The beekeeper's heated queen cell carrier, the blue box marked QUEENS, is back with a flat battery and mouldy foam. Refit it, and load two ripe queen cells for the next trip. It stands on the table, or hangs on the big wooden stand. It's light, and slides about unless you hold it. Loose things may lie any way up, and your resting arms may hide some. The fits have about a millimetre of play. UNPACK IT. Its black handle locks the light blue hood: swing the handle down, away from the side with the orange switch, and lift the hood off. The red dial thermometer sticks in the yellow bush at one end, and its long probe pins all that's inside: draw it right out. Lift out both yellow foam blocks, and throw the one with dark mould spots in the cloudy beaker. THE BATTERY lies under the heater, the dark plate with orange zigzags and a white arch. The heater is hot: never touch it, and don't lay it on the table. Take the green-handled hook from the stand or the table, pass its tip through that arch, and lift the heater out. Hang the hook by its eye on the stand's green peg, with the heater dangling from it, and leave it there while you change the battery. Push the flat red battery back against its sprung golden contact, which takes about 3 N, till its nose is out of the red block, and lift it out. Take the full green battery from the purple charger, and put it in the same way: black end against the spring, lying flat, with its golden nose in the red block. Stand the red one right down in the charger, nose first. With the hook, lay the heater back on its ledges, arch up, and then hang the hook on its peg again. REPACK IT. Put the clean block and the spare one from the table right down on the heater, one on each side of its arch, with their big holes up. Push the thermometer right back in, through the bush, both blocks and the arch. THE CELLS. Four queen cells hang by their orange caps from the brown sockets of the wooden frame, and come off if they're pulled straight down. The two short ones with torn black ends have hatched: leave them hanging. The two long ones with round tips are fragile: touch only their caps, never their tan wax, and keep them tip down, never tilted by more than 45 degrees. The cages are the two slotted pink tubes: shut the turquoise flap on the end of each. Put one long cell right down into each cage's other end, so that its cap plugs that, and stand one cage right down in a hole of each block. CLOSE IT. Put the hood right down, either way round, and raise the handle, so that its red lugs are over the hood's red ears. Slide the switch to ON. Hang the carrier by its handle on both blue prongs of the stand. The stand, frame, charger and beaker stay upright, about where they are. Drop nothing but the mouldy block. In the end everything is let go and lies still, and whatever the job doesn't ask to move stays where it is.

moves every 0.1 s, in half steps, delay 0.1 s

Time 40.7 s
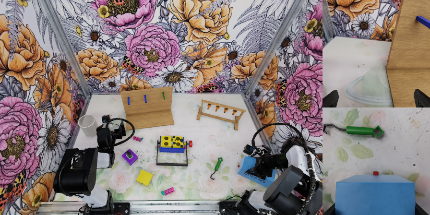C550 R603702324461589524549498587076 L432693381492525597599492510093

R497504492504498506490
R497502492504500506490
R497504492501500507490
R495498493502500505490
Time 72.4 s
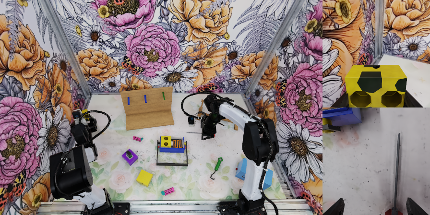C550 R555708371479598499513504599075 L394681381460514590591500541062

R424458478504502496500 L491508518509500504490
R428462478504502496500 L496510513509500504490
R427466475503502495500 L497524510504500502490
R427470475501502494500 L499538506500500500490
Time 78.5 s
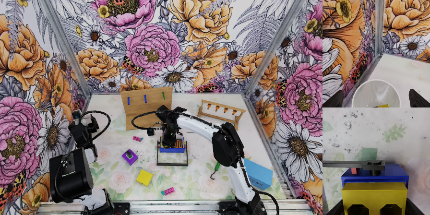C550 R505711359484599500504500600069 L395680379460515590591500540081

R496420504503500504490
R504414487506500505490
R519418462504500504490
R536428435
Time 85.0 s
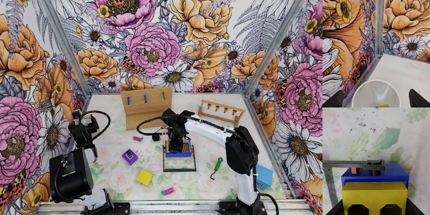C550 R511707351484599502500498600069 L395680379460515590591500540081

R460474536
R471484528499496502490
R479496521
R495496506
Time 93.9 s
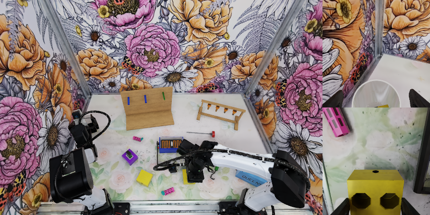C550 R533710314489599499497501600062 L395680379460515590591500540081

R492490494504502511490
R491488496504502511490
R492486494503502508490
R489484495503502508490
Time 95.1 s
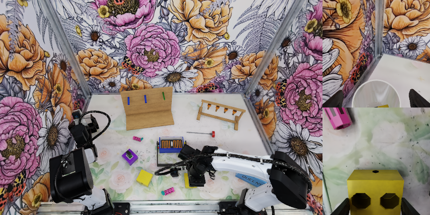C550 R535715311489599498497501600062 L395680379460515590591500540081

R491484500
R491488500
R493492501
R493492501
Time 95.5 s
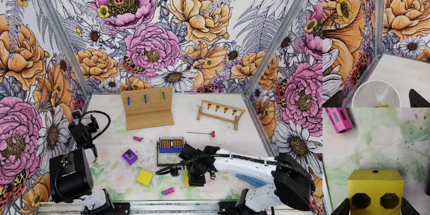C550 R534713311487599500498500600061 L395680379460515590591500540081

R495494502
R496496500
R499500497
hold
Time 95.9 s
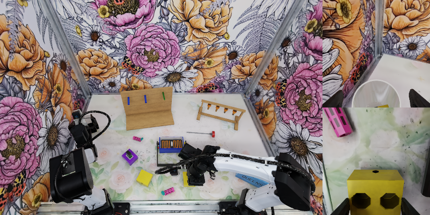C550 R533712312486599500498499600061 L395680379460515590591500540081

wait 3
R501512503500500504490
R498520504500502509490
R504528502499502506490
R506530501
R504520504501500503514
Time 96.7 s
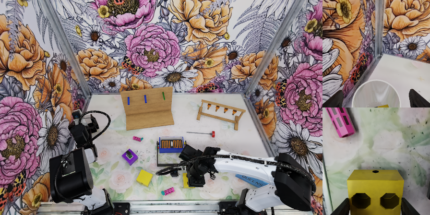C550 R533714311484599499498501600061 L395680379460515591591500540081

R502514505501500503513
R502510505500500500510
R504510504
R507510504
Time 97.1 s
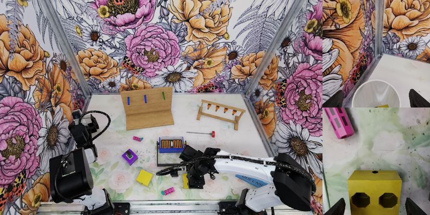C550 R533715311482598499498500600073 L395680379460515591591500540081

R507510504
R518488495496500494500
R531464486492500489500
R524438492495504493500
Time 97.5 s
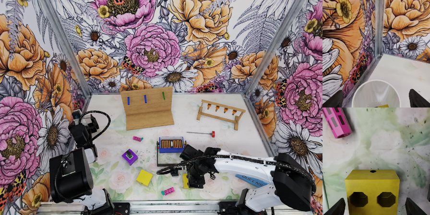C550 R534715311483599499499501600073 L395680379460515591591500540081

R509414500497510501500
R510434507496522500500
R523462507491534496500
R538490505483546489492
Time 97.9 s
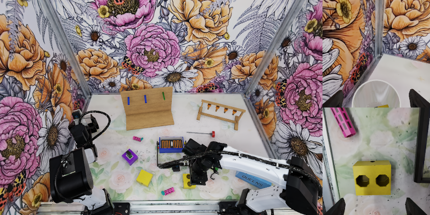C550 R534705312482598499504502600073 L395680379460515591591500540081

R539498506481552488492
R536498509481554488484
R533498510483554489484
R531498509481554488484
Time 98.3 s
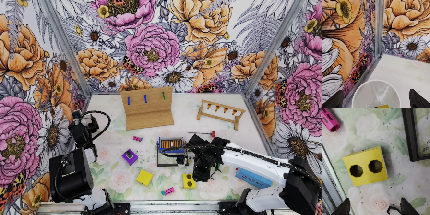C550 R540705314486599495529508595057 L395680379460515591591500540081

R530500511481554488484
R530500511481556488485
R530500511481556488491
R529498510481556488500
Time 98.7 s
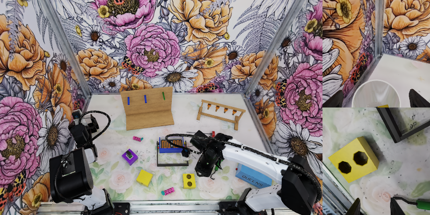C550 R545705317489599491553514583035 L395680379460515591591500540081

R529498510481554488500
R529500510481554488500
R530500511481554488500
R530500511479554488500
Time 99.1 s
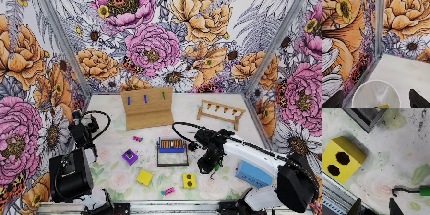C550 R550706319490598486574517565034 L395680379460515591591500540081

R530498511479554488500
R530498511479554488500
R531500509479554488500
R532500507479554488500
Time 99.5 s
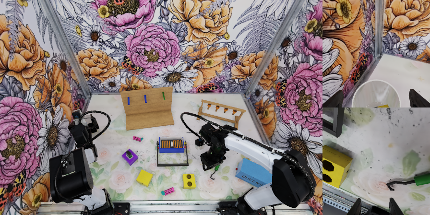C550 R555707322489598481590518541034 L395680379460515591591500540081

R530500506479554488500
R530498506479554488500
R530498508479554488500
R531498509479554488500
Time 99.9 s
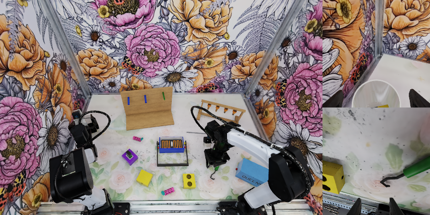C550 R559707324487596476598516514034 L395680379460515591591500540081

R532498507478554487500
R530498506478554487500
R530498506478554487500
R530500506478554487500
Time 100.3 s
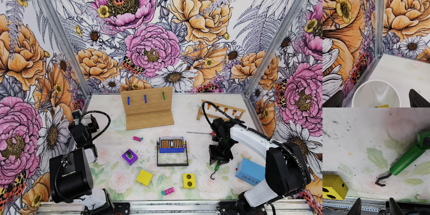C550 R564708327485595472598512486034 L395680379460515591591500540081

R530500506478554487500
R529500510481550488500
R524500514485544490500
R520500514488536492500
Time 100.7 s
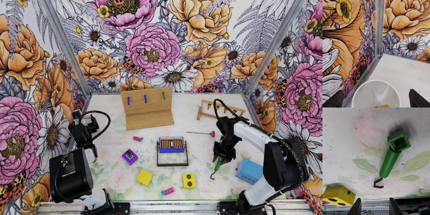C550 R569709330481594470592506460034 L395680379460515591591500540081

R513506504487526494500
R509510495487518494500
R507514490487512496500
R506516487488510496500
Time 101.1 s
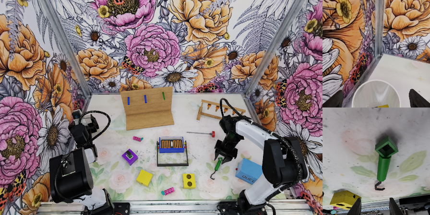C550 R571709332479593470586503449034 L395680379460515591591500540081

R508520484487510496500
R508518484489508495500
R507514486489506495500
R506508487491504496500
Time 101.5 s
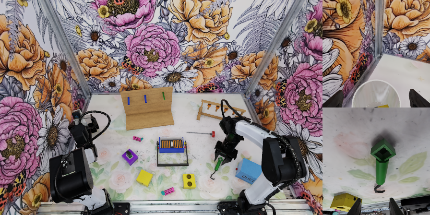C550 R571711331478592469584502446034 L395680379460515591591500540081

R506506487491502496500
R506506487491502496500
R506506487491502496500
R506504487491502496500
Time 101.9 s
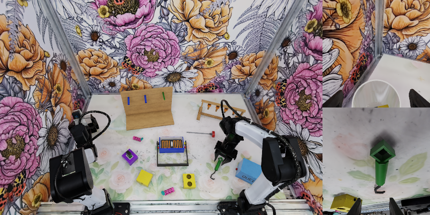C550 R571712331478592468584501446034 L395680379460515591591500540081

R505502489493502496500
R505500489
R504500491
R503500495
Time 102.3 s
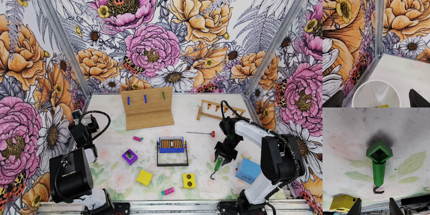C550 R571712330478592466583500444034 L395680379460515591591500540081

hold
hold
hold
hold
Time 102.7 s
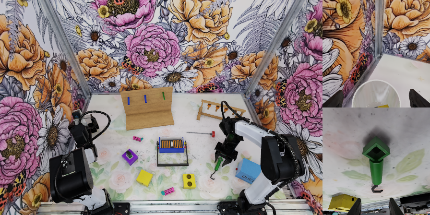C550 R571712330478591465583498444034 L395680379460515591591500540081

hold
R501520507504498500500
R500540513509498500500
R498552508507498499500
R495552506507496499500
R495540506506496501500
R494532504506498501500
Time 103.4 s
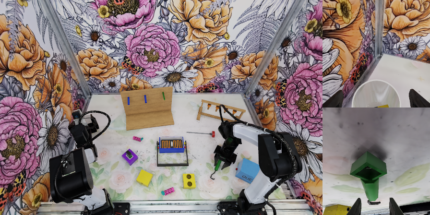C550 R572719328479591464583497445034 L395680379460515591591500540081

R492520507506498501500
R494512508506498501500
R492506512506498501500
R493506510505498503500
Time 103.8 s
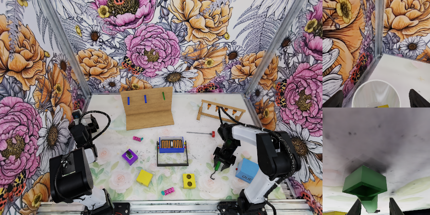C550 R572722327480591464583497445034 L395680379460515591591500540081

R494504508505498503492
R495504506505496503492
R496504504504496502484
R496502503502498501484
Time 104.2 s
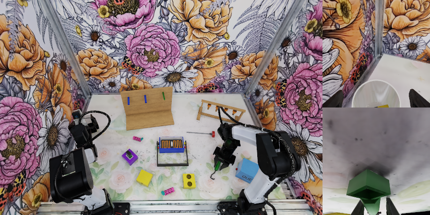C550 R572722328480591465583498445024 L395680379460515591591500540081

R496500503502498501486
R499500502502500501489
R499500502502500501493
R499500502502500501493
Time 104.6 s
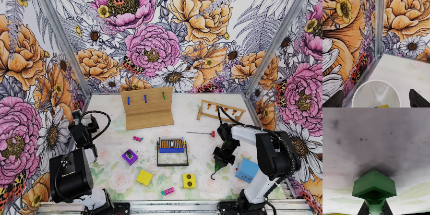C550 R572722328480592465584498445015 L395680379460515591591500540081

R500476496496502498493
R504454488493504496490
R490428493500504491490
R479410501510504489490
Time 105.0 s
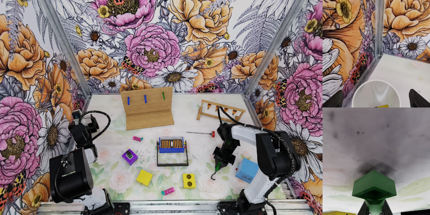C550 R571721328480591464584497445015 L395680379460515591591500540081

R456390512525500486490
R446380518532500485490
R431380522537494487490
R424382523539490493490
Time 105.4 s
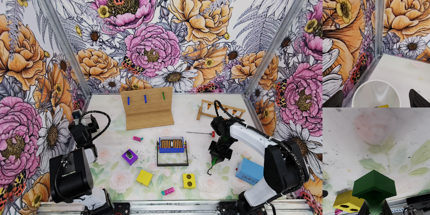C550 R562706331486596477587501450015 L395680379460515591591500540081

R430400519543492490490
R437412520546494487490
R452436521550498485490
R460450527554498484490
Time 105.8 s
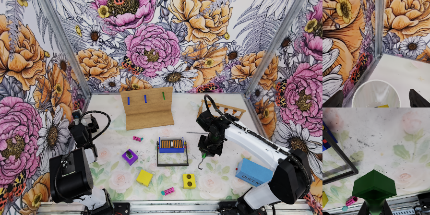C550 R548692333491600496592507462015 L395680379460515591591500540081

R467462535558500486490
R465464543562500488490
R464466547565500490490
R464468547567500491490
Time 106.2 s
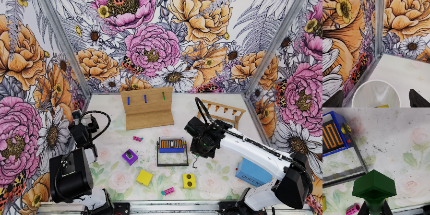C550 R541689334499598519596507471015 L395680379460515591591500540081

R463464549569498492490
R462458550570498494490
R456454552570498494490
R456454549570498494490
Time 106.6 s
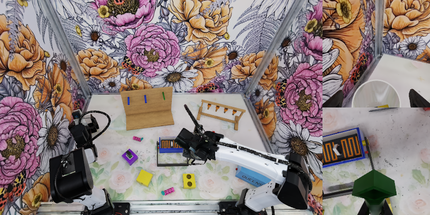C550 R534689336503590544598506481015 L395680379460515591591500540081

R448454550569498496490
R442462550570498494490
R431464550570496494490
R419462551570494494490
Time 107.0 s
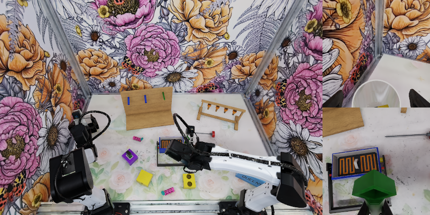C550 R525686340503574568599505490015 L395680379460515591591500540081

R440460544555498498490
R440460540548500502490
R445460535543500503490
R440466531540498504490
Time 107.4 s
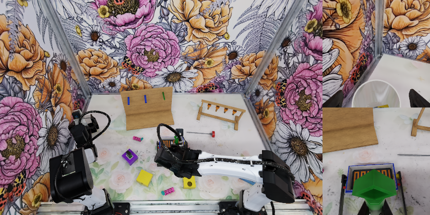C550 R515686344501557582600502497015 L395680379460515591591500540081

R442466527535500506490
R458472522529502505490
R472480520522502504490
R480482517518504504490
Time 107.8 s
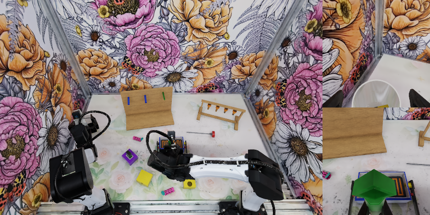C550 R508687346500548588600500501015 L395680379460515591591500540081

R487486513516504503490
R490494511514504503490
R491498509513504500490
R494498508513504500490
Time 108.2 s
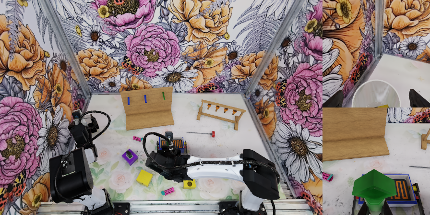C550 R506688347499545589600499501015 L395680379460515591591500540081

R494498508511504501490
R496492507510504503490
R497486510510504503490
R500484509510504503490
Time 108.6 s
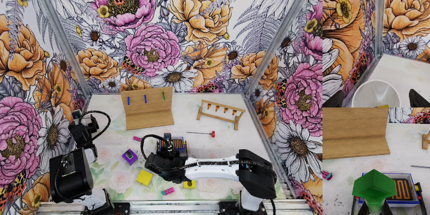C550 R505690347499544590600498502015 L395680379460515591591500540081

R500484509510504503490
R500486509510506503490
R500484509509506504490
R501486507507504504490
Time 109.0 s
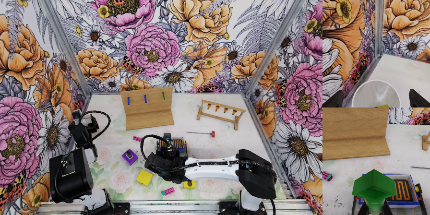C550 R505689347500543590600498502015 L395680379460515591591500540081

R500488504505502503490
R498492504
R499496502
hold
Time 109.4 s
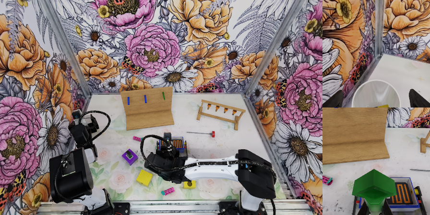C550 R505688348500540592600499500015 L395680379460515591591500540081

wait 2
R504498496
R510498494
R516498490
R517496488
R512490490
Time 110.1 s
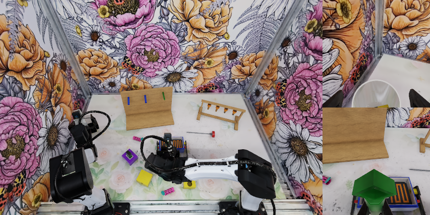C550 R506689347501540592600497500015 L395680379460515591591500540081

R508482493
R507482495
R507484495
R507486495
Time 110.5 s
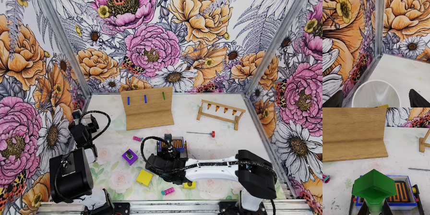C550 R506689347501540591600497501015 L395680379460515591591500540081

R507486495
R506488496
R505494498
hold
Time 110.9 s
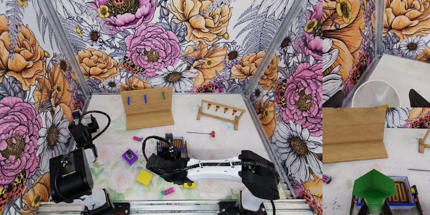C550 R507687346500540592600498501015 L395680379460515591591500540081

hold
hold
hold
hold
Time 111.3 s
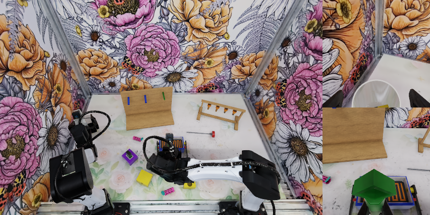C550 R507688346500540592600498500015 L395680379460515591591500540081

R494502522501498503490
R490502544
R488506561
R488510570
R484522564499496502490
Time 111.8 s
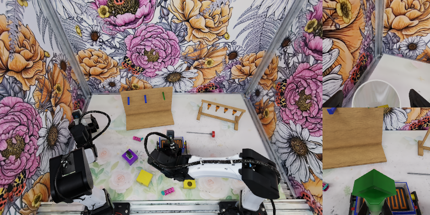C550 R508686352501538592600500498015 L395680379460515591591500540081

R482532558
R481542542497494501490
R483548530496494500490
R483552516496494498490
